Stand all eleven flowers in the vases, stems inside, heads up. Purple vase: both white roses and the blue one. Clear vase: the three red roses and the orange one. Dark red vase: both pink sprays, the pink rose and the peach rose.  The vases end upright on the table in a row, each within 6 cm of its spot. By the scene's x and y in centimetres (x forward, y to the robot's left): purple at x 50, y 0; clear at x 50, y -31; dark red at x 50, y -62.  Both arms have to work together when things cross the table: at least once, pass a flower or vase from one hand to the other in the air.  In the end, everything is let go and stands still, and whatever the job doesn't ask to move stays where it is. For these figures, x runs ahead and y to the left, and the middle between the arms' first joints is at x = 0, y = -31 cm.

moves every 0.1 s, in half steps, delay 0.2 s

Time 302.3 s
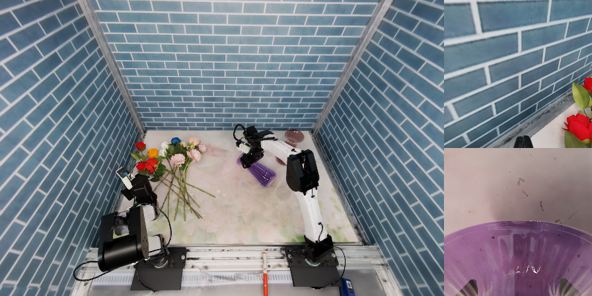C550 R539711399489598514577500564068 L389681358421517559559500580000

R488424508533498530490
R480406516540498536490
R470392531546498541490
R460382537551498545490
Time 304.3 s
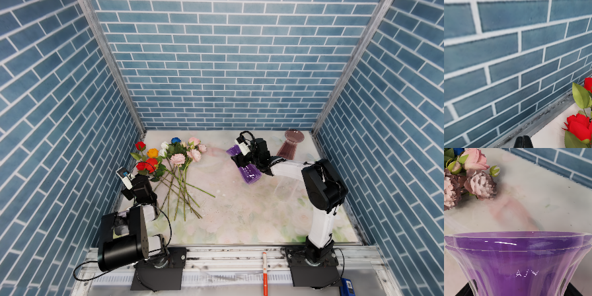C550 R519691402446553565577501563068 L389681358421517559559500580000

R445402526559500549490
R452416521555500547490
R461430515552500544490
R472444509550500543490
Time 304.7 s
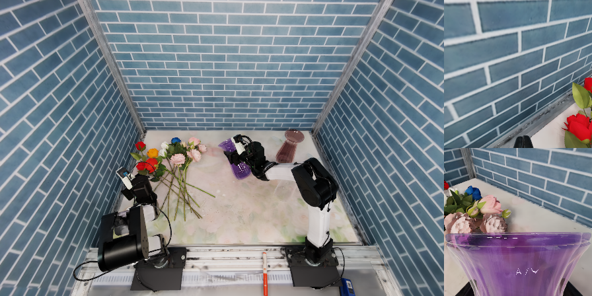C550 R510684406437527573576501565068 L389681358421517559559500580000

R481460504545502540490
R488476501538502537490
R493484500524502525490
R496498501513500515490
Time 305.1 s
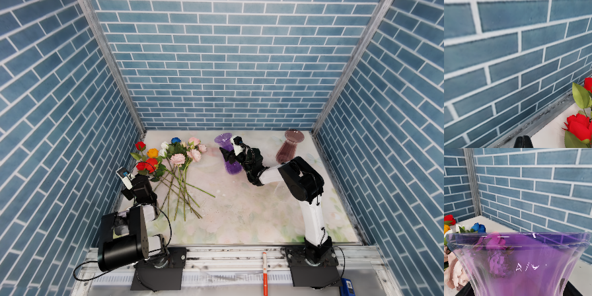C550 R505678408434497576576500566068 L389681358421517559559500580000

R497508499506500508490
R496516501503500508490
R495520503
R495520503
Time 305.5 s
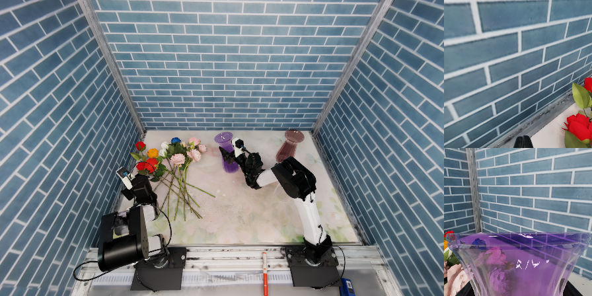C550 R504677407435485575576500565068 L389681358421517559559500580000

R495520503
R495522503493500497490
R495522503493500497490
R495522503493500497490
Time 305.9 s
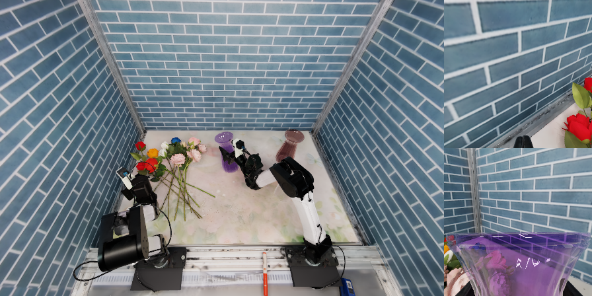C550 R504676407436481574576500565068 L389681358421517559559500580000

R495522503493500497490
R495522503493500497490
R497522502493500497490
R497518499493500497490
R497518499495500496490
R497518499495500496490
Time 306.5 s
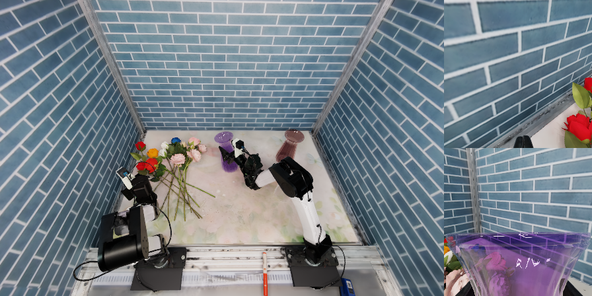C550 R504676408436480574576500565068 L389681358421517559559500580000

R497518499495500496490
R497518499495500496490
R497516499495498496490
R497516499495498496490
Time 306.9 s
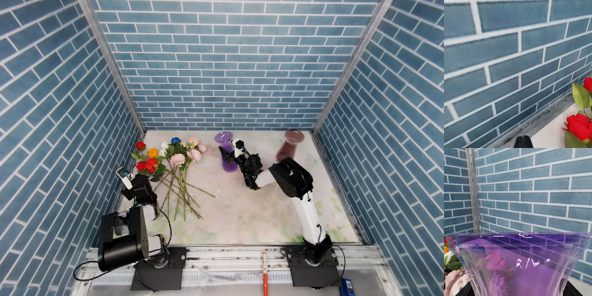C550 R504676408437480575576501565068 L389681358421517559559500580000

R497516499495498496490
R499516498
R500516500
R500516500
R500516500
R508514490491500494490
R518512480489500491490
R529512468484500487490
R535510463483500485490
R526512475486500487490
R525510480488500489490
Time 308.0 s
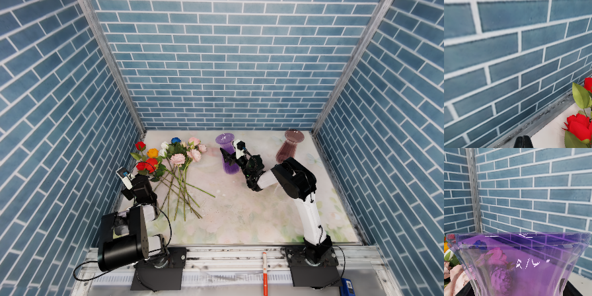C550 R506677404436484575576501565068 L389681358421517559559500580000

R525510483489500488490
R527510479489500488490
R523510484490500490490
R521508485492500491490
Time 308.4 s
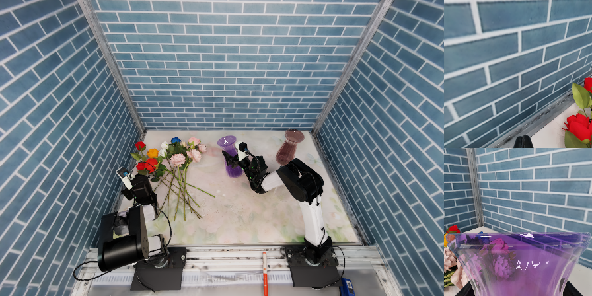C550 R509677401436491576576502565068 L389681358421517559559500580000

R523508487493500490490
R523510484493500490490
R523510484493500490490
R523510484493500490490
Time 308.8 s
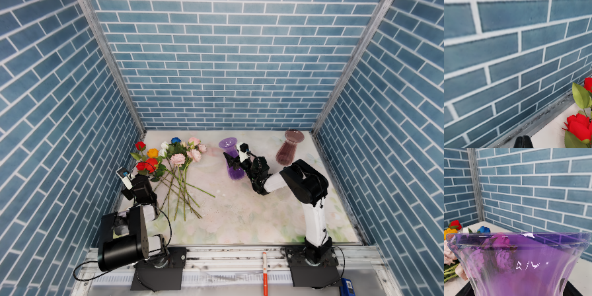C550 R510678398435494576576502565068 L389681358421517559559500580000

R519508489494500492490
R515508494494500492490
R513506498497500492490
R513506498497500492490
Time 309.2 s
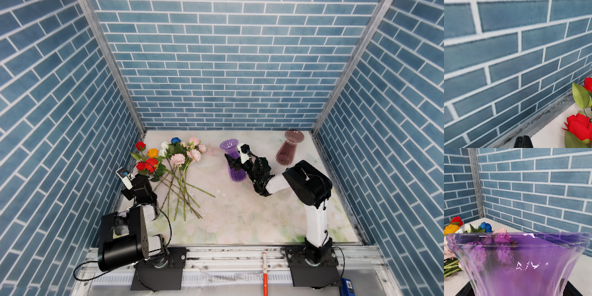C550 R512678396435497576576502565068 L389681358421517559559500580000

R513506498498500494490
R513506498498500494490
R513506498
R510506500
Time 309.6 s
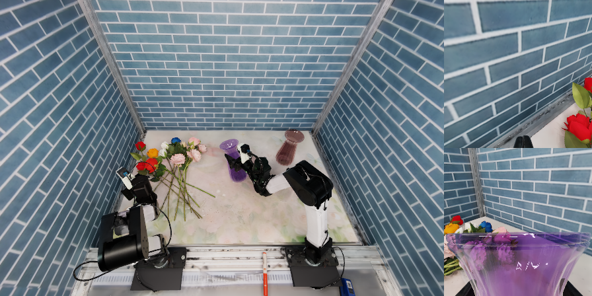C550 R512678396435498576576502565068 L389681358421517559559500580000

R509504503
R508504504
R508504504
R508504504
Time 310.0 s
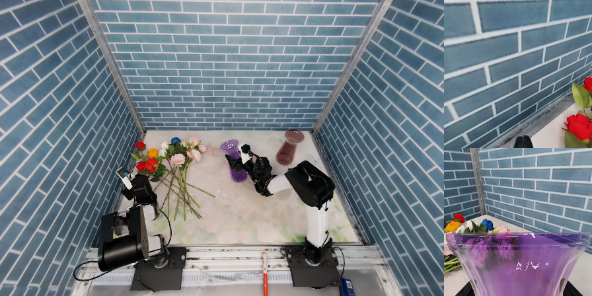C550 R512678395434499575575502566068 L389681358421517559559500580000

R508504504
R508504504
R508504504
R508504504
R508504504
R508504504
R508504504501504497509
R508504504
R508504504
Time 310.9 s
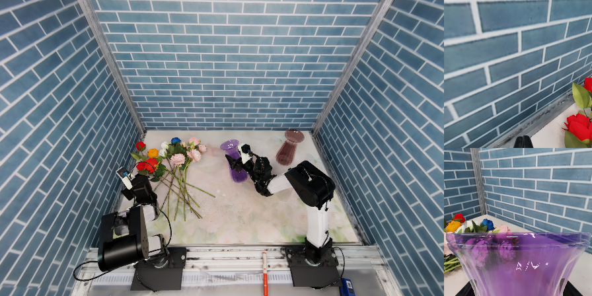C550 R512678395434499575575502566068 L389681358421517559559500580000

R506504505
R505504504
R510500493
R515496483501500497500
R523494474
R527492472
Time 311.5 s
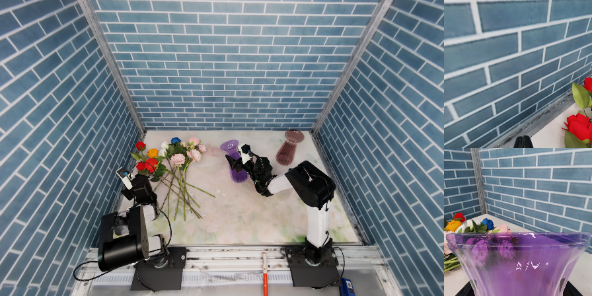C550 R513678395434500575575502566068 L389681358421517559559500580000

R527492472
R527492472
R527494472
R527496472
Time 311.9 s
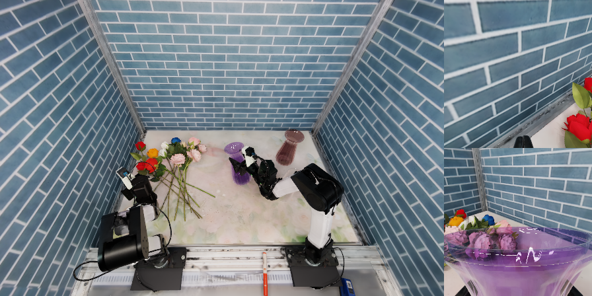C550 R517678390434501575575501566068 L389681358421517559559500580000

R527498472
R525498473
R517498483
R515498487
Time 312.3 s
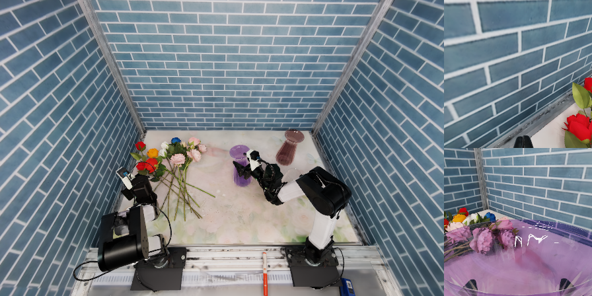C550 R522678384434501575575501566069 L389681358421517559559500580000

R514498488
R515498487
R510498490
R507498493
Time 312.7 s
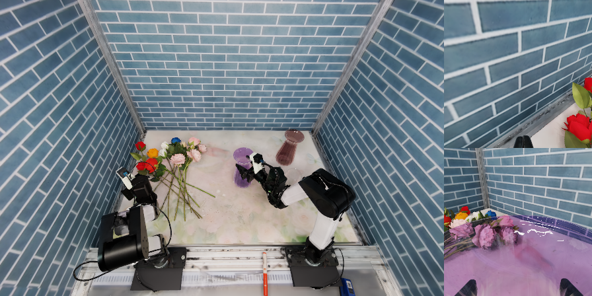C550 R525678381434501575575501566069 L389681358421517559559500580000

R507498493
R509498492
R509498492
R507496495
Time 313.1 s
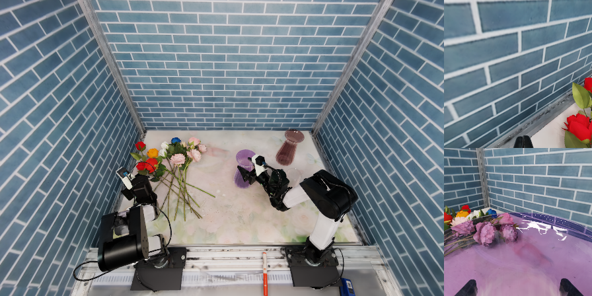C550 R527679379434501575575501566069 L389681358421517559559500580000

R503496498
R502496499
hold
hold
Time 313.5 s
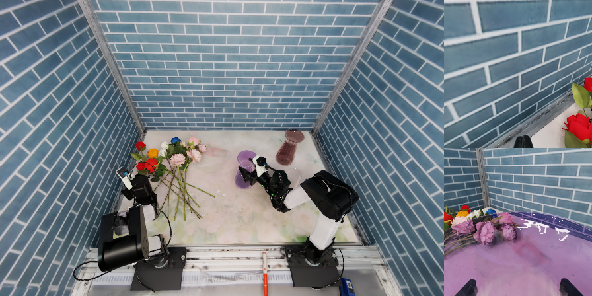C550 R528679378434501575575501566069 L389681358421517559559500580000

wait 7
R500496500
hold
R502496499503500501524 L520498501500508500540
R502496499503500501524 L540498501500516500540
R499470503512500506514 L566498500500526500540
R495454506517498510500 L588504500497534499540
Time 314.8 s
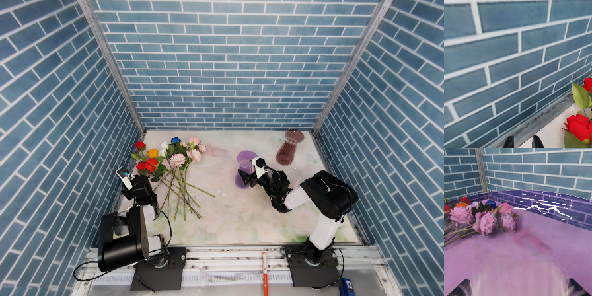C550 R528684377434508575575502566085 L390681358421517559560500580027

R495456506514498510500 L586510501494534499540
R502456496512504506500 L586514501492536498527
R510456486509508506500 L586518501490536500510
R514456478508510504500 L585520500488536501500
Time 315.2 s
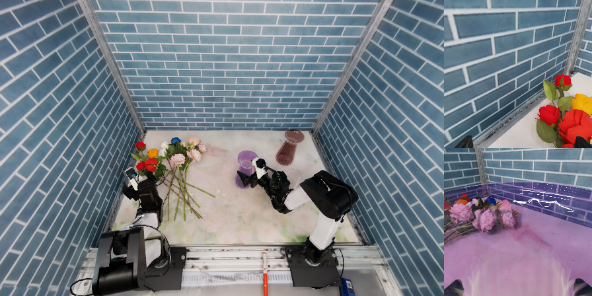C550 R529685377434508575575502566092 L402678358431513571572497570086

R522452468507516503500 L588520500488536501500
R522436465508520504500 L589522499487538502500
R524414468515524507500 L585522500487536502500
R524406464513530508500 L587524498488536504500
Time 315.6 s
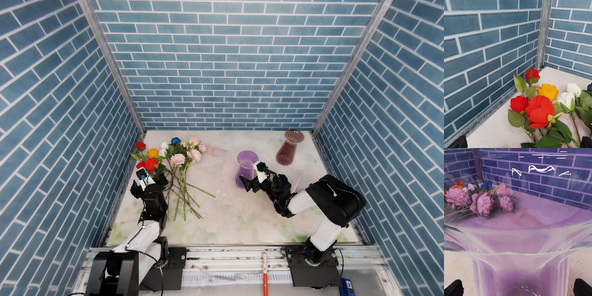C550 R532690372438519576578503563092 L416676359446513583584497554092

R526412457507534507500 L589526499488536504500
R525420456505536507500 L585524497488534504500
R530412459500542507500 L583520496489534505500
R533412460495546506500 L584516498491534504500
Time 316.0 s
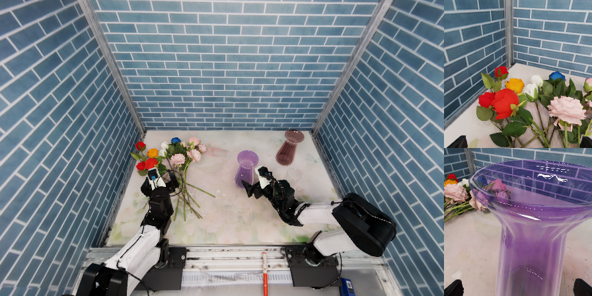C550 R534684362446523581583499555092 L431676360464513592593497536092

R531406464496546508500 L581512497493534505500
R546392475499546513500 L582506499495534503500
R566396483497544514500 L580502500498534504500
R578394482499544516500 L586500501498536504500
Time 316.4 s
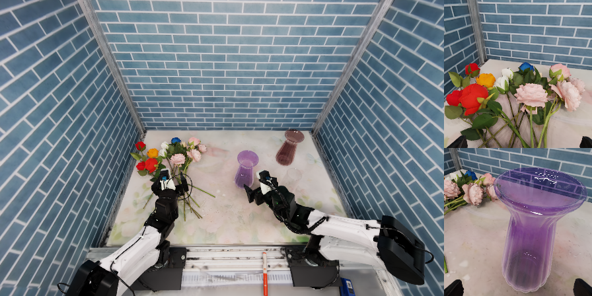C550 R536677352460532586590496544092 L444677360481516597598498519092

R556406490504532519500 L563494503499526503500
R558416489506528520500 L564484504504526499500
R569426491506526520500 L571474507506528498500
R581416487509524523500 L586472508506534498500
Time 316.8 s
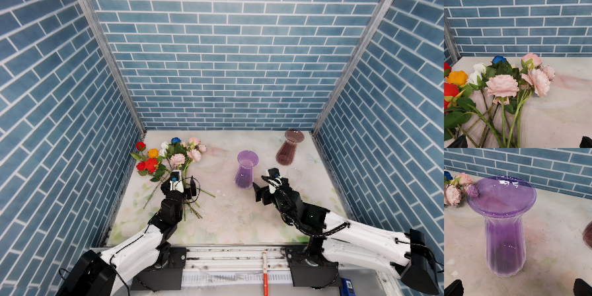C550 R546670349475538589596495529092 L455680360496520598600501503092

R561406494514520527500 L569470508508528497500
R565420492514522527500 L571470507509528496500
R568432489513522525500 L577472505507530495500
R580442486512524524500 L591470505507536495500
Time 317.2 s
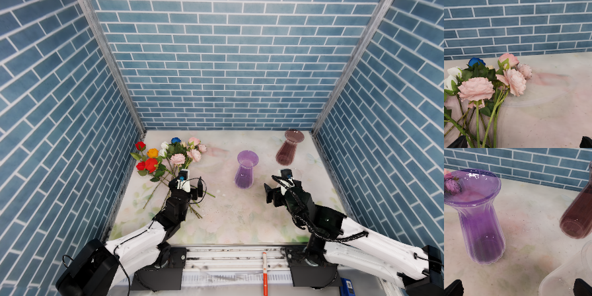C550 R558667345483541590598494521092 L465680360509521597599502490092

R562438491514520524500 L572466506508530494500
R554458490516520523500 L573470503509530496500
R550478487515520521500 L579470501509532496500
R560492485516526523500 L594468503509538496500
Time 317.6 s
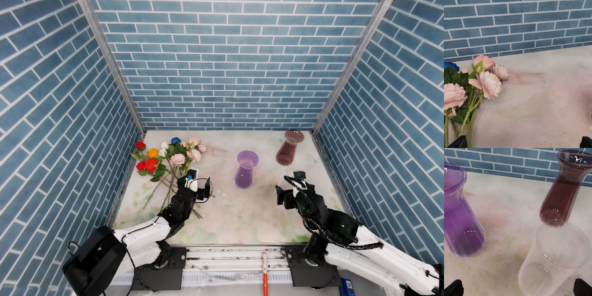C550 R569668342492543590599494512092 L476680361523522595597501476092

R546486492518522522500 L574466502508530494500
R532484497518520522500 L579466501510532493500
R523482501519518524500 L589466499508536494500
R518482502520518525500 L598472500507538495500
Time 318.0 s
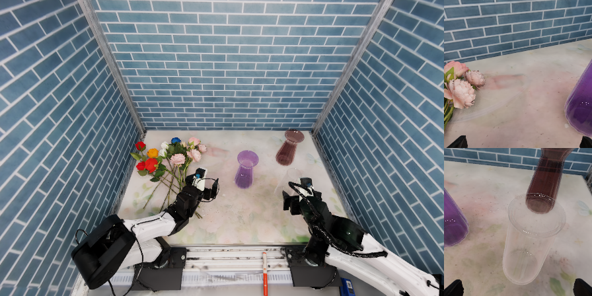C550 R578675338499546589600492505092 L487679361537521590592501462092

R511470505523516526500 L597468499508540494500
R501454509523512526500 L585470497508536494500
R495444513524510527500 L577472495508534494500
R496442515524508527500 L569472494508530494500
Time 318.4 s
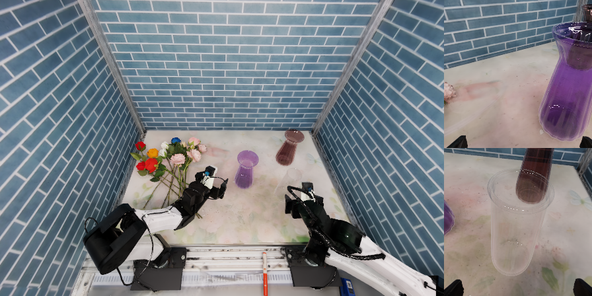C550 R581680337504547588600490501092 L498679362550522584586500449092

R493442515524508527500 L558474496507526495500
R491442516524506527500 L550476495508522497500
R490444514523506526500 L543476495508518497500
R490450514520504522500 L538480495508516497500
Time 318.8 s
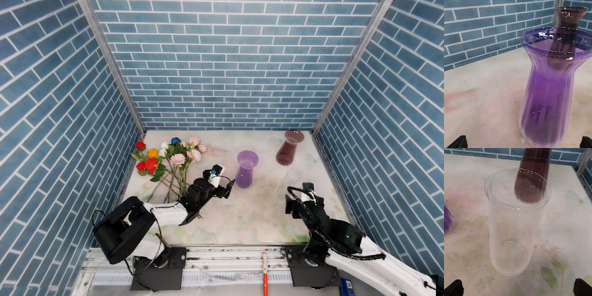C550 R582679337505546589600491499092 L507678362560521577579500439092

R488458511515502519500 L535480495507514495500
R491468508512500514500 L535480498507514495500
R492478506508500509500 L535478498507514495500
R495490503 L529478497507512495500
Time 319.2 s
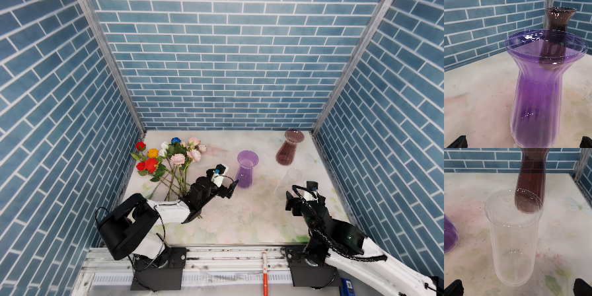C550 R581675338504540592600499496092 L511678362564521574575500434092

L524478496507510495500
L518480495506508498500
R499504498 L516480499506506498500
R499504498 L516482499506506498500
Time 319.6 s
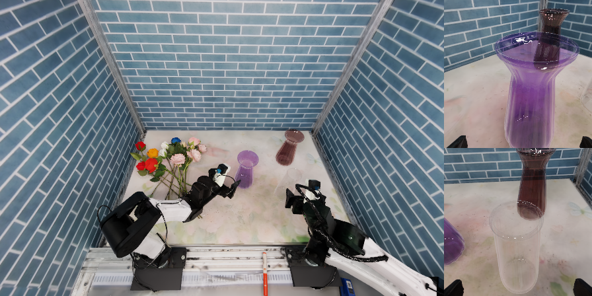C550 R581672339503537593600503496092 L513678362567521572573499432092

R499504498 L515484497506506498500
R502504499 L510488498503504498500
R502504499 L506492498
R502504499 L503494501
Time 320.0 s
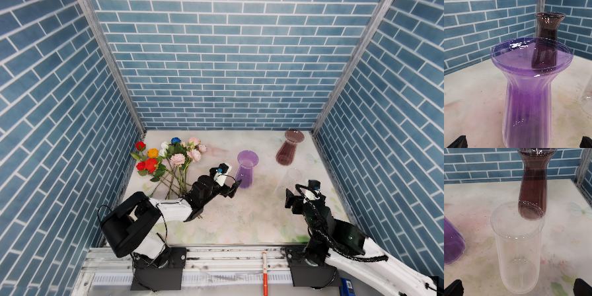C550 R580672339502537593600503496092 L514676361568519571572500431092

R502504499 L503496501
R502504499
R502504499
hold
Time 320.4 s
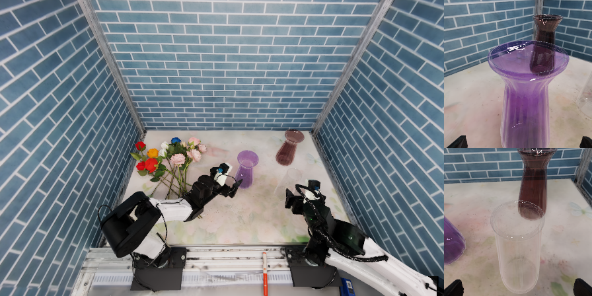C550 R580672339503537593600503496092 L515675361569518570572500430092

hold
hold
hold
R493500515501496502500 L512504514
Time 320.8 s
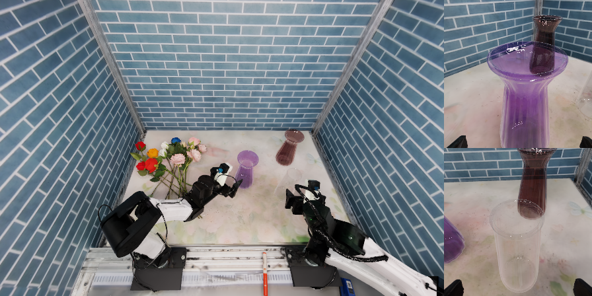C550 R581673338503537593600502496092 L515675361569518570571500430092

R487500526502492503500 L528508527
R484504540504492502500 L547512543
R476514546504488502500 L555512552
R472514537503486501500 L539506539
R472510541504486502500 L539504539
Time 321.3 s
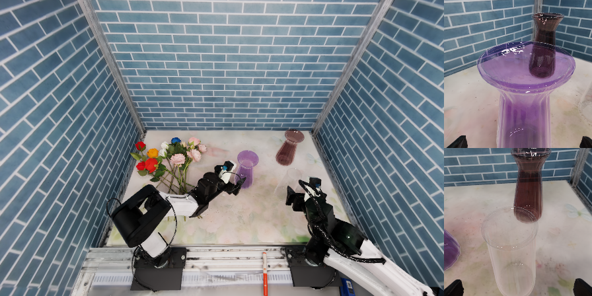C550 R582672342505536593600503493092 L521677366569519570571500430092

R474506547506486505500 L543506541
R480508541505488504500 L538508537
R480512545505490504500 L533512533
R479508546508488504500 L527512528
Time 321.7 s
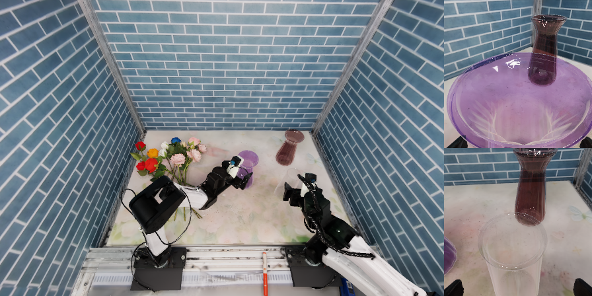C550 R582675348505537593600502493092 L529678373570518570571500429092

R481508540507490503500 L522508524
R486508536507492503500 L510510515
R484502533508490504500 L499510506
R486504532506492505500 L495510503
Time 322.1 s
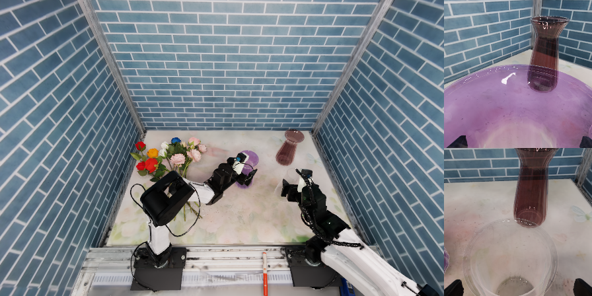C550 R582678354505538592600501494092 L534679378570517569570500429092

R488506525505492504500 L495510503
R488504518505492504500 L495510503
R490506514504494502500 L497510502
R493510515 L497508502
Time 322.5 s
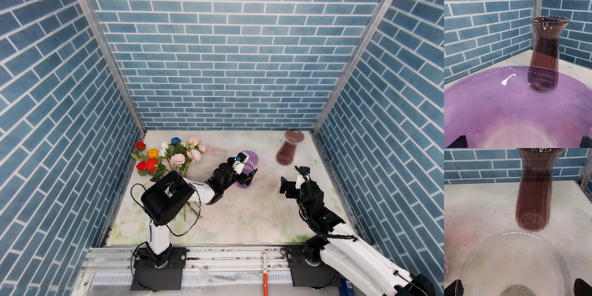C550 R581679358505537593600501495092 L534679378570517570571500429092

R493516515500496500500 L498506501
R495516513 L497504499
R494510509 L497504499
R495506506502494503500 L499504498
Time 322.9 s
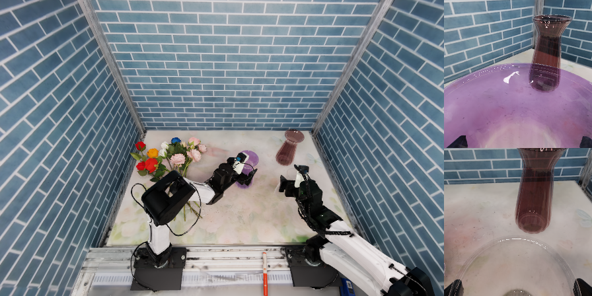C550 R581681360505538592600501494092 L534679378569517570571500430092

R495502503502494503500 L499504498
R494504502501494502500 L499504498
R491504501501494502500
R491504501501494502500
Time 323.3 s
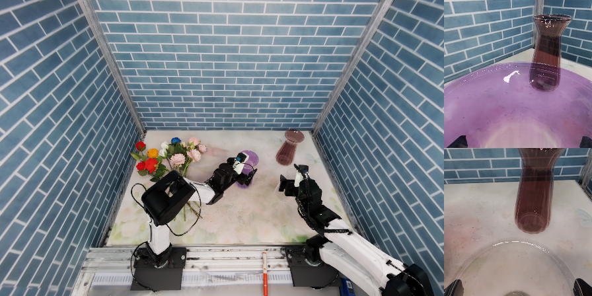C550 R582681361505538592600501494092 L534679378569518570571500430092

R493506500
R496506501
hold
hold
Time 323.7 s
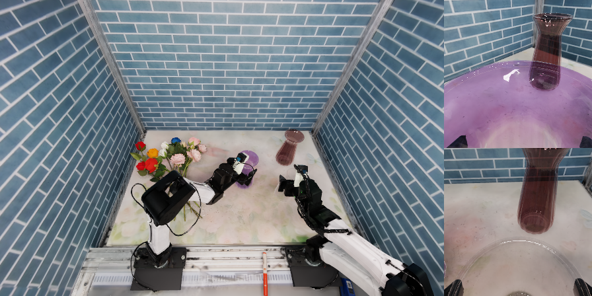C550 R581681361503538593600501496092 L534680378569518570571500430092

hold
hold
hold
hold
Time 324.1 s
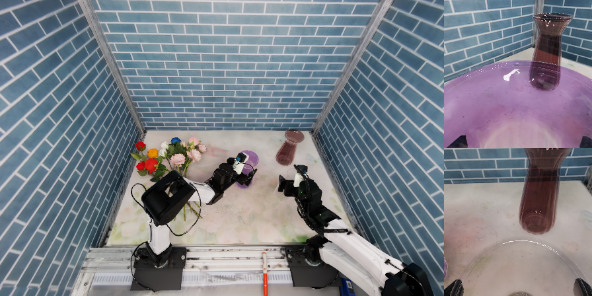C550 R580681361502537593600502497092 L534680378569518570571500430092

R502500499500500500460 L500500500500502500460
R502500499500500500460 L500500500500502500460
R502500499500500500460 L500500500500500500460
R499500498500500500460 L500502500501502502460
R499502498500500500460 L500500500501502502460
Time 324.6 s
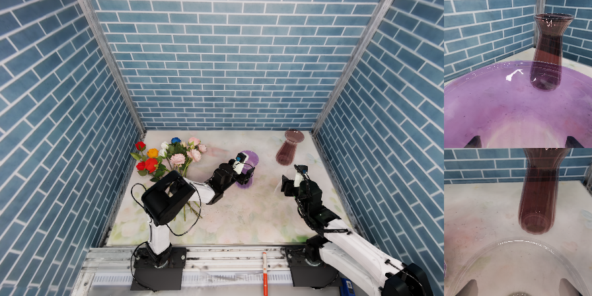C550 R581681361502537593600502497068 L533680378569518571572500430069

R499502498500500500460 L500500500501502502460
R499480498 L499478498
R500458500 L498454497
R475432520499494498490 L468422486500490500490
R451408539500488500490 L439392479502480499490
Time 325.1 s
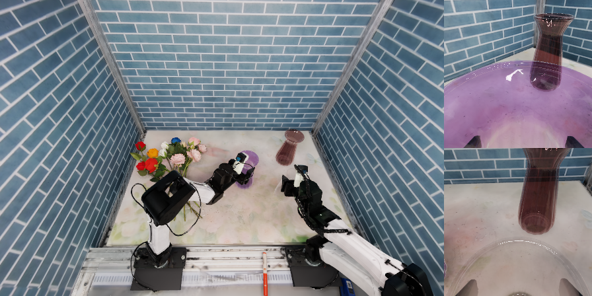C550 R581681361502538593600501497068 L533680378569519570572500430069

R428404557507482503490 L415390476507470495490
R419406569517480507490 L409388481515466487490
R419414569522482511490 L413382487522464480490
R436412562528486512490 L437382497525470476490
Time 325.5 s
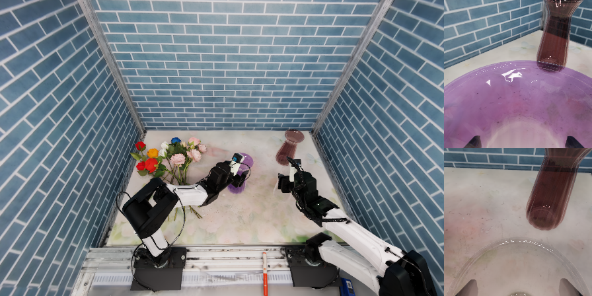C550 R573681365498550587600496505068 L521679372559533573577502436069

R431408565529486514490 L438376502528468473490
R424408570529484514490 L433370502531466471490
R413408578529482514490 L420368497531464471490
R425408567529484517490 L435374501531468471490
